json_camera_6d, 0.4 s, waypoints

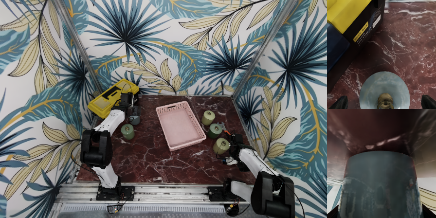R 498 316 809, 68 48 55, 7 -79 61, 79. L -214 9 939, 0 -2 100, 100 3 0, 88. Camera 880, 2 -62 -79
{"right": {"position": [0.498, 0.316, 0.809], "rotation": [-0.726, 0.376, 0.576, 0.070, -0.793, 0.605], "gripper": 0.079}, "left": {"position": [-0.214, 0.009, 0.939], "rotation": [0.034, -0.999, -0.017, 0.999, 0.034, 0.005], "gripper": 0.088}}

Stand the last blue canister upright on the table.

{"right": {"position": [0.499, 0.318, 0.806], "rotation": [-0.720, 0.379, 0.581, 0.077, -0.789, 0.610], "gripper": 0.037}, "left": {"position": [-0.214, 0.010, 0.939], "rotation": [0.029, -1.000, -0.009, 1.000, 0.029, 0.004], "gripper": 0.089}}
